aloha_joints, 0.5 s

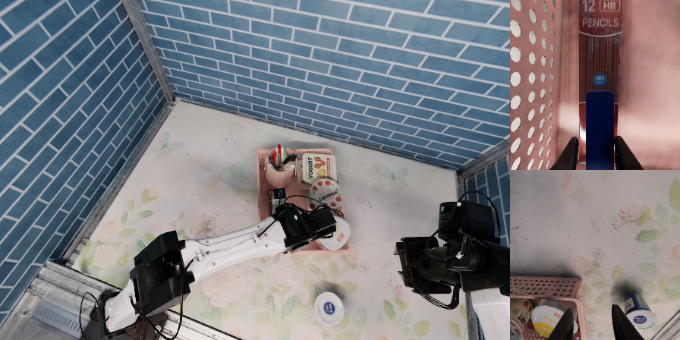R joints 2 94 88 -76 0 71, 322 -297 178, 14 1 -99, -93 -34 -13, 36. L joints -49 130 110 -64 -18 -73, 339 -14 56, 29 15 -95, 41 -91 -1, 36. Camera 153 -2 752, 45 15 -88, 32 -95 0
[-0.858, 2.277, 1.918, -1.125, -0.321, -1.278, 0.39, 0.033, 1.634, 1.544, -1.333, -0.004, 1.240, 0.39]

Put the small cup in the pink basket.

[-1.069, 2.219, 2.115, -1.294, -0.425, -1.197, 0.66, 0.033, 1.634, 1.544, -1.333, -0.004, 1.240, 0.39]
